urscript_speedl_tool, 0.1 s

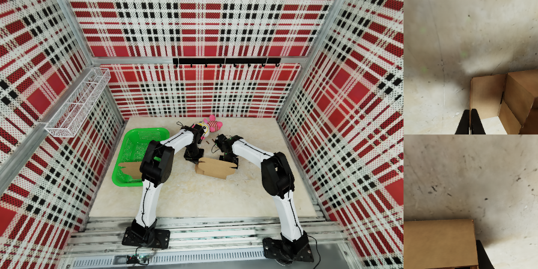R 160 835 467, 3 100 -1, 98 -3 -20, 3. L -12 814 501, 18 98 -6, 96 -18 -20, 1. Camera 855, 1 75 66, 100 -2 0

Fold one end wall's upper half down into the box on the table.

speedl(in_tool([0.000, 0.000, 0.000, 0.00, 0.00, 0.00]), a=5) # right
rq_move(255) # right
speedl(in_tool([0.003, 0.083, -0.070, -0.37, -0.04, 0.02]), a=5) # left
rq_move(255) # left
